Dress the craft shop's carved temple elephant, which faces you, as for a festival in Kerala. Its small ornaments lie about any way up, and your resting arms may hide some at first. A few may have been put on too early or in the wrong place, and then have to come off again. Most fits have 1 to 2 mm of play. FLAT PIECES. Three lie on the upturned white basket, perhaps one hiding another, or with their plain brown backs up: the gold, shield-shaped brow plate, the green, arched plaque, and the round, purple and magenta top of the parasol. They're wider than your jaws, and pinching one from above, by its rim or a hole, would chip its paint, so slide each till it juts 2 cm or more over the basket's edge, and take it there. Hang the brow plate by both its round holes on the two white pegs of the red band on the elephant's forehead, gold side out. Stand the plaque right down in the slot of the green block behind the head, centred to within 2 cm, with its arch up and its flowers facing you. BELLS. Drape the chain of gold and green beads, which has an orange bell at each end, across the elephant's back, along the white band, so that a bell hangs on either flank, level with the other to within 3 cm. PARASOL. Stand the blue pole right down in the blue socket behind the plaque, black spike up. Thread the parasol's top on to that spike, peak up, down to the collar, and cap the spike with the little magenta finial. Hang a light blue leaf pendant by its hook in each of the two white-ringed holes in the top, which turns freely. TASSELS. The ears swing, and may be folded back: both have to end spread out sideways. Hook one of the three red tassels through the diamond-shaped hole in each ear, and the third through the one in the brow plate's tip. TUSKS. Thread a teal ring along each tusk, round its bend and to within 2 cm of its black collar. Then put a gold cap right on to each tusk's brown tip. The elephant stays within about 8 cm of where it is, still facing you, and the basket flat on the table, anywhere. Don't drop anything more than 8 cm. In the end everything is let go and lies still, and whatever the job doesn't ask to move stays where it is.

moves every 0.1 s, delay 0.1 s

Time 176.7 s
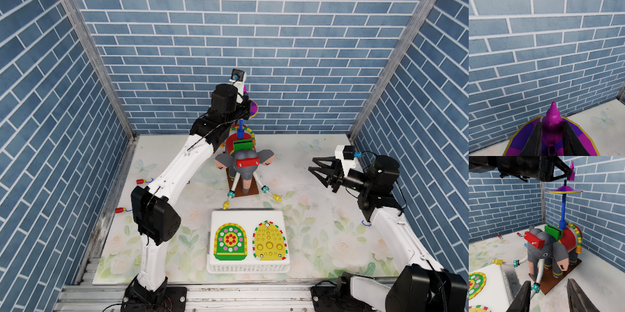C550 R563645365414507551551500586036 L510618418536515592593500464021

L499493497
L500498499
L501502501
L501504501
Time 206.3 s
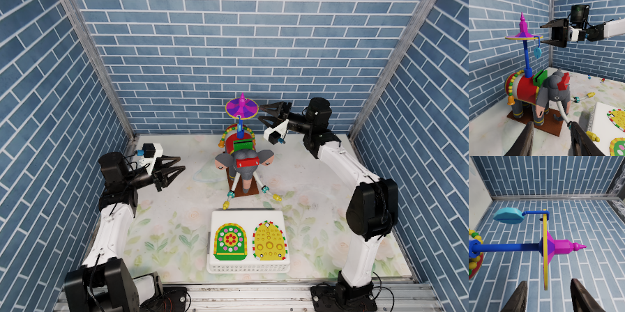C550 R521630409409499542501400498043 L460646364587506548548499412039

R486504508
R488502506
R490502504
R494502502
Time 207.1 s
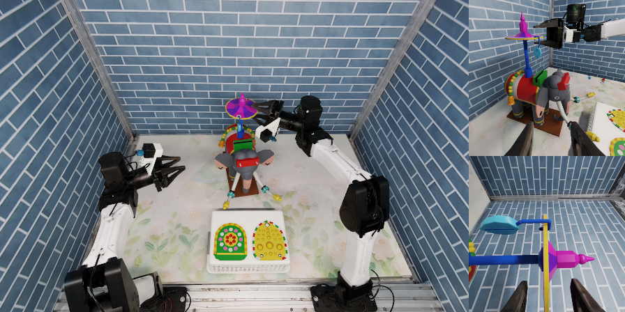C550 R516630411410499543500400499043 L460646364587506548548499412039

R499503501
R499503501
R499503501
hold
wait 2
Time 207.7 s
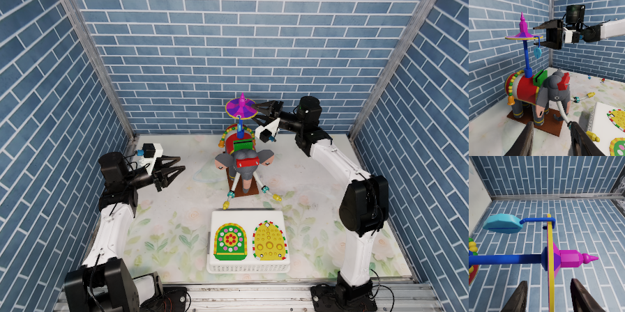C550 R516631411410500543500400499043 L460646364587506548548499412039

R500499499500499500462
R500499499500499500462
R500499499500499500481
hold
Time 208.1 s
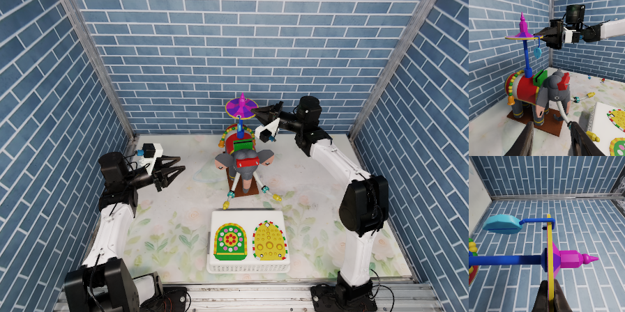C550 R516631411410500543500400500004 L460646364587506548548499412039

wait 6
R506495503501515502500
R511491507502531504500
R512492502501542504500
R513493499499547504500
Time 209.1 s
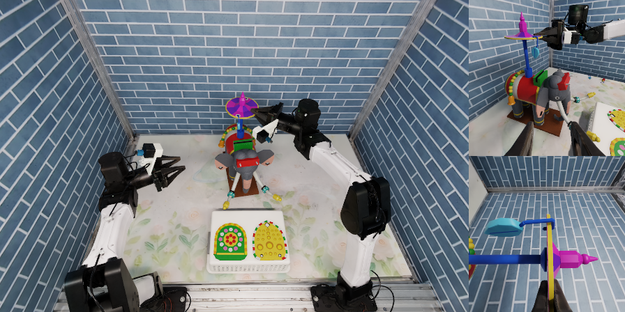C550 R515631411418498557501400498004 L460646364587506548548499412039

R515494499498549504500
R518495498498549504500
R517498499498549504500
R516501500498549503500
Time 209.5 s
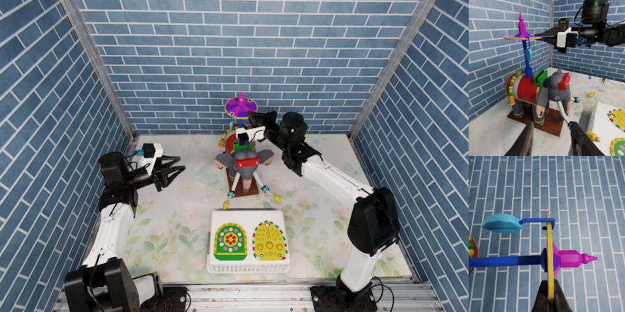C550 R511631408446499584500400499004 L460646364587506548548499412039

R515503498498549502500
R514504496498549501500
R511504497498547500500
R508505496498545499500
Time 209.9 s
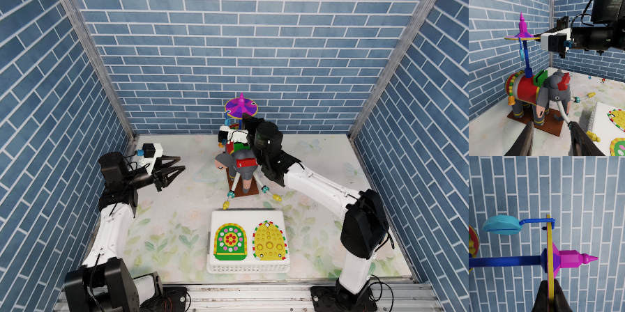C550 R508631407484499599500400499004 L460646364587506548548499412039

R506504497498537499500
R503504497498530499500
R502502498499521500500
R499501498500513501500
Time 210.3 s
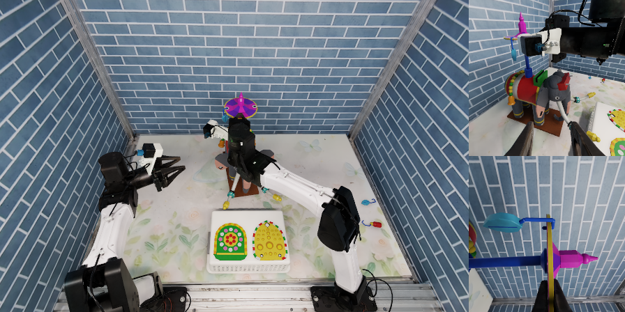C550 R505631407513499599499400500004 L460646364587506548548499412039

R502500498500508501500
R504500498500505501500
R504500498500503500500
R503500498
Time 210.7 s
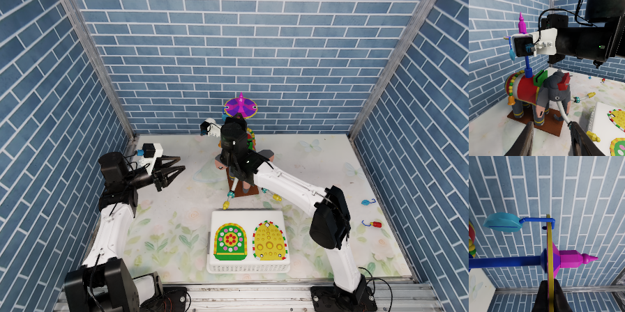C550 R505631407518499598499400500004 L460646364587506548548499412039

R502500498
R502500498
R502500498
hold
hold
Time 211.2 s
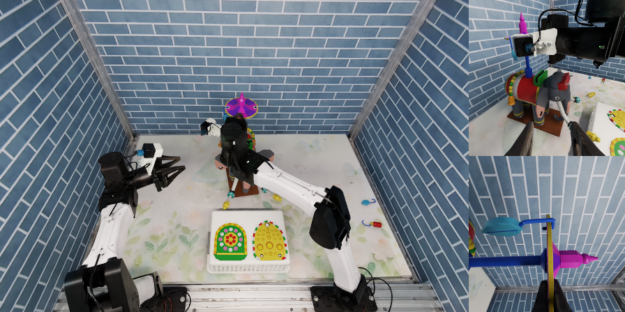C550 R505631407519500598499400500004 L460646364587506548548499412039

hold
hold
hold
hold
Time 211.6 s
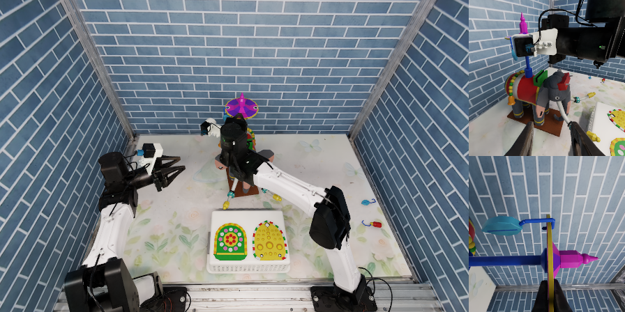C550 R505631407520499598499400500004 L460646364587506548548499412039

hold
hold
hold
hold
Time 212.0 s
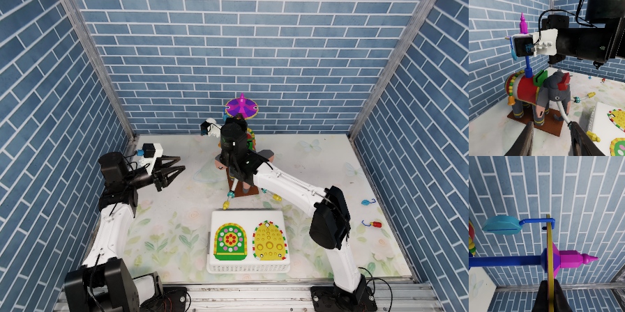C550 R505631407520499598500400499004 L460646364587506548548499412039

hold
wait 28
R500500500500500500536
R500500500500500500536
R500498500501500501521
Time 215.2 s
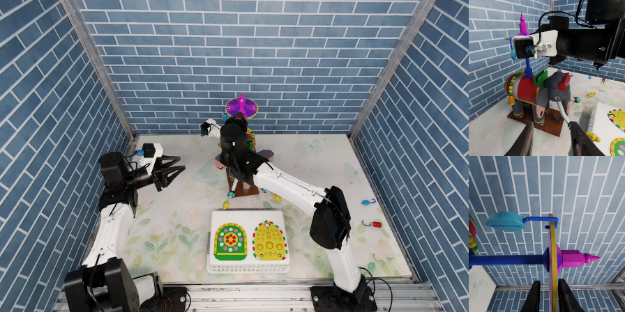C550 R505632407520500598497400501039 L460646364587506548548499412039

R500495500502500503500
R501491489503501504500
R503489479504502505500
R501490468503501508500
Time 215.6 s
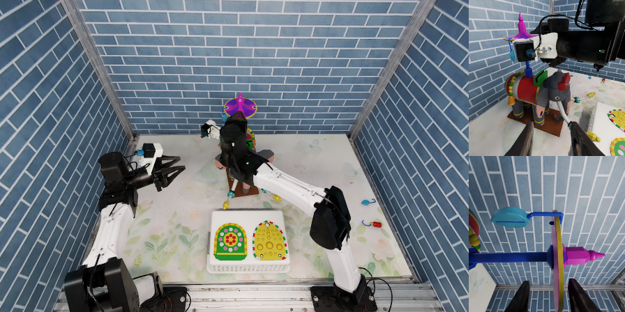C550 R505634405520501598497400502039 L460646364587506548548499412039

R500488461503500511500
R515493470501498515500
R532503482497496517500
R551513486493497520500
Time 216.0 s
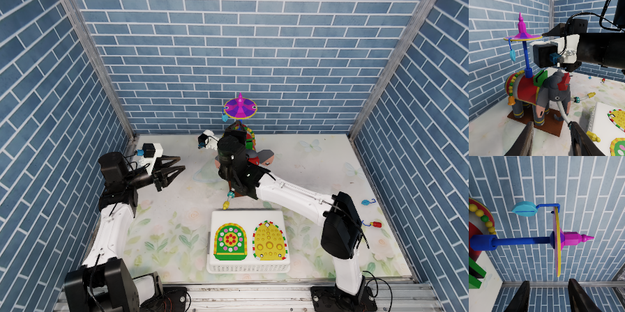C550 R506634393517504599503400503039 L460646364587506548548499412039

R563520486490498523500
R568526482488500525500
R566532480487502525500
R564538482487505524500
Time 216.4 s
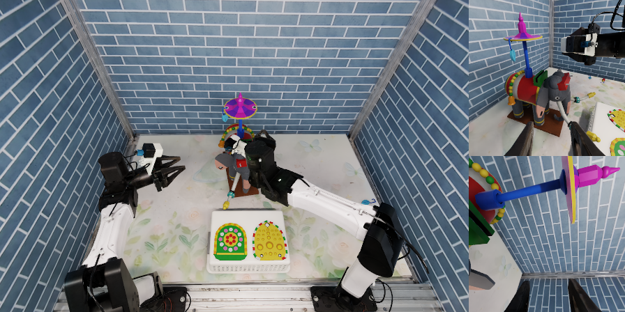C550 R530640387516517597523404513039 L460646364587506548548499412039

R563543484486508523500
R562547486485511523500
R562547486485513523500
R561548487486516523500
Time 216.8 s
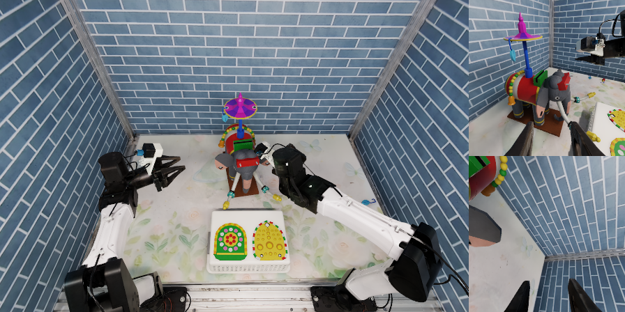C550 R552652382522533592545413521039 L460646364587506548548499412039

R561549486486518524500
R560550487486521524500
R559550488487523525500
R558554489486526525500
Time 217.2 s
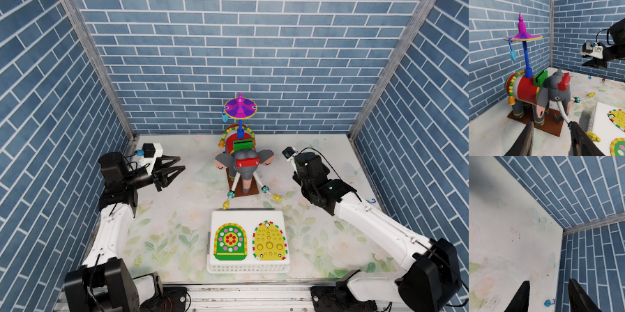C550 R574665378533550580566428519039 L460646364587506548548499412039

R557559489485529525500
R556553492487532527500
R555549495489534529500
R556550494490537531500
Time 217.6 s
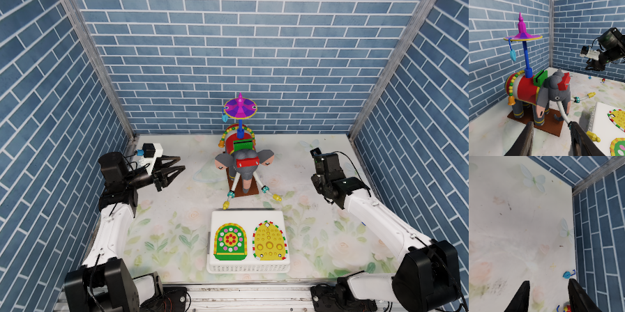C550 R596680376542568560585447500039 L460646364587506548548499412039

R555547494491539532500
R554545494492543534500
R553546493492545535500
R552544492493548536500
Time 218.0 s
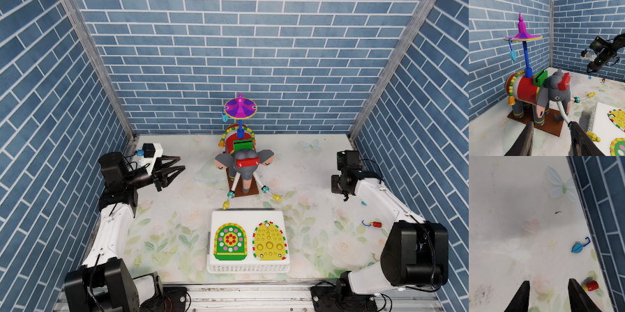C550 R617694373540585534589473464039 L460646364587506548548499412039

R551542492493549536500
R542534494494542530500
R534528496495535525500
R522522496496526519500
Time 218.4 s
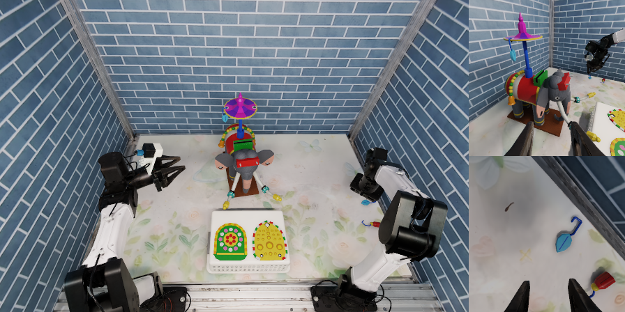C550 R637705370525596515567494426039 L460646364587506548548499412039

R517518497496520515500
R512514498496513511500
R511511499497509508500
R506509498497506506500
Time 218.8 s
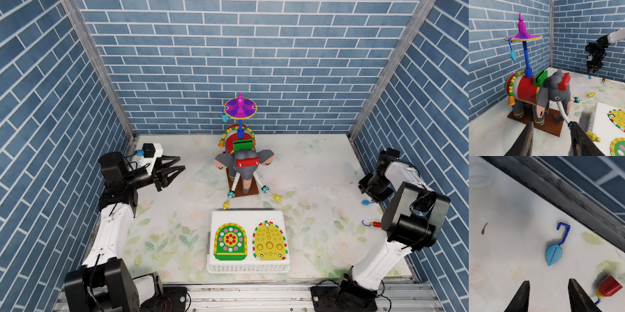C550 R642708371517598511555500416039 L460646364587506548548499412039

R502508498497503504500
R500508498497502503500
R500508498497501503500
R500508498497501503500
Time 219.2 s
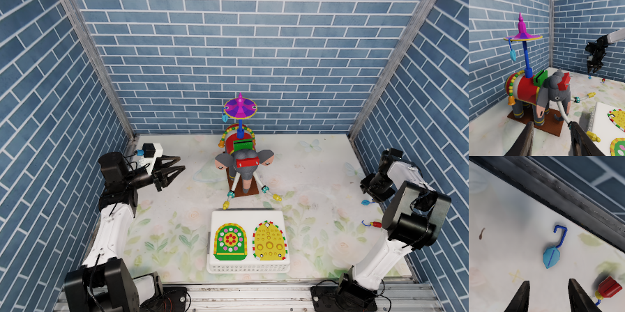C550 R642708370516598511553501415039 L460646364587506548548499412039

R500508499497501503500
R501507498497501502500
R501504498
hold
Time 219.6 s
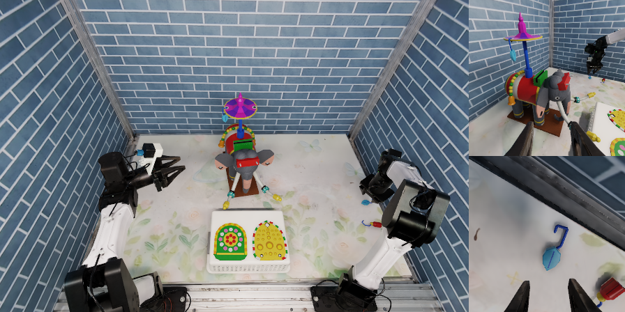C550 R642710370514599508553499415039 L460646364587506548548499412039

hold
hold
hold
hold
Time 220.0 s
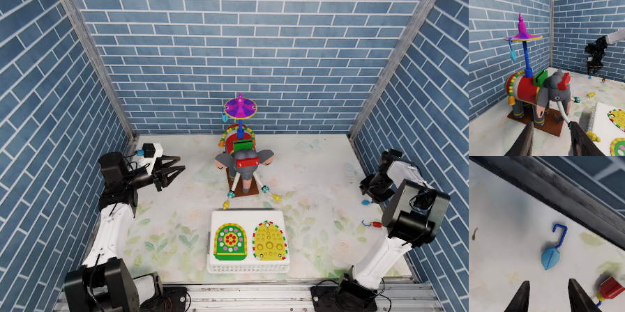C550 R642710370514599508553499415039 L460646364587506548548499412039

hold
R504514503
R507527505501499499500
R507534505
R505535502500498499500
R502526499499498500500
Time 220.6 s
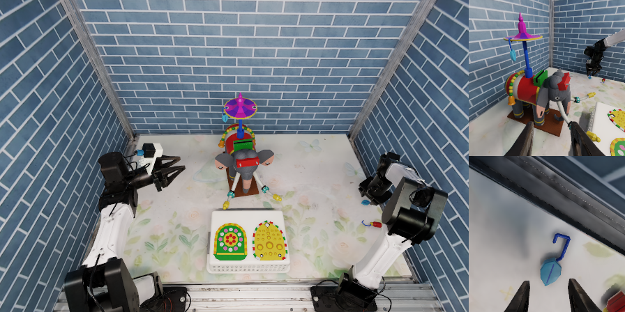C550 R644718370513599507552499414039 L460646364587506548548499412039

R501519499
R501508500
R501501501501500500500
hold
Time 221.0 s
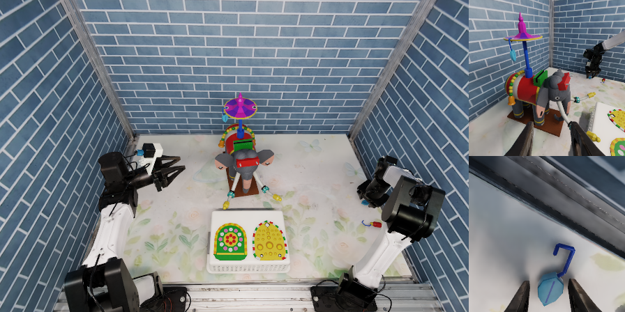C550 R644720371514599507552499414039 L460646364587506548548499412039

hold
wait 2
R500500501501500499478
R500500501501500499478
R500500501501500499488
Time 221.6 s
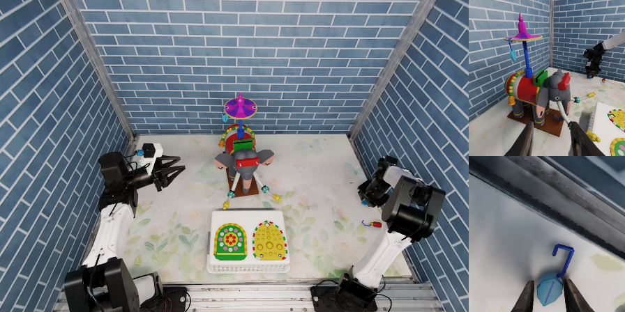C550 R645720371514599507552499414023 L460646364587506548548499412039

R499501500500500500495
R499501499500500500495
R499501499500500500495
R499501499500500500505
R498501498
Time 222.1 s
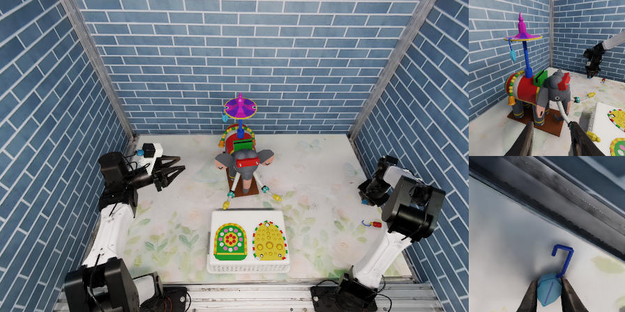C550 R645720371514599508552499414023 L460646364587506548548499412039

R498501498
R499501498
R499500498
R499500498
R499501498
R499500498
R499501498
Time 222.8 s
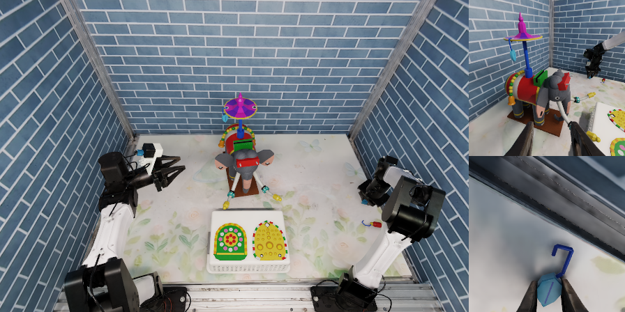C550 R645720371515599508552500414023 L460646364587506548548499412039

R499500498
R499500498
R499501498
R499500498
R499500498
R499500498
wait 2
R499481500500499500500
R498462501500498499500
R486453512507490497500
R477447528516483494500
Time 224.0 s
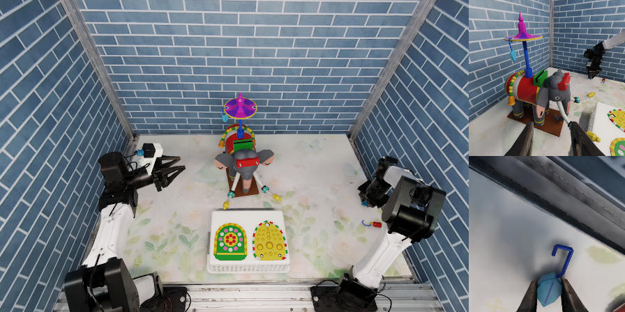C550 R643717369512599505552498415023 L460646364587506548548499412039

R459442538525474490500
R447444541529468488500
R440442541532465487500
R440437545535464487500
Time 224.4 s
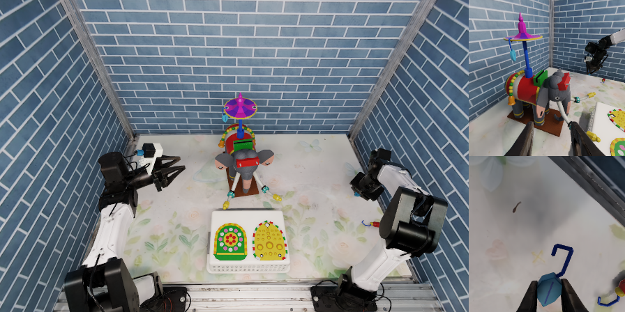C550 R626703375515595528574508433023 L460646364587506548548499412039

R439433546537464487500
R438430546539465487500
R436429544540465487500
R435427543541466487500
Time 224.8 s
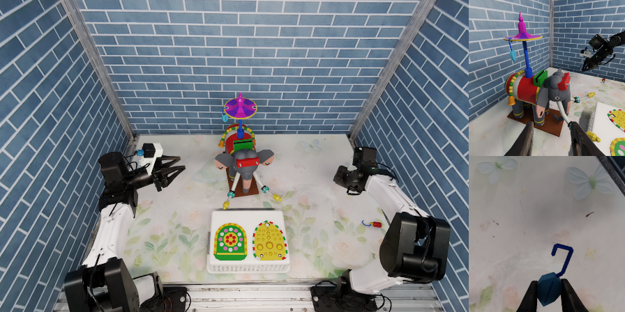C550 R605689383507581558593515467023 L460646364587506548548499412039

R433423543542467488500
R432419541544469489500
R431421540544470490500
R430424538544471490500
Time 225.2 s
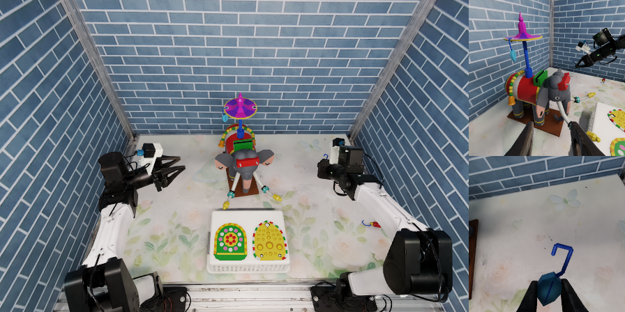C550 R583675392490559580599511504023 L460646364587506548548499412039

R430415536547473491500
R429407535549475492500
R429409532549477493500
R429408529550479494500
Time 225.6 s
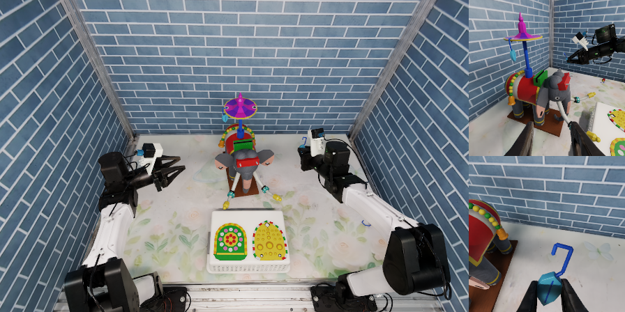C550 R561660400470532590595498532023 L460646364587506548548499412039

R431407526550481496500
R432408522550482497500
R440421522543486499500
R448433521537490500500
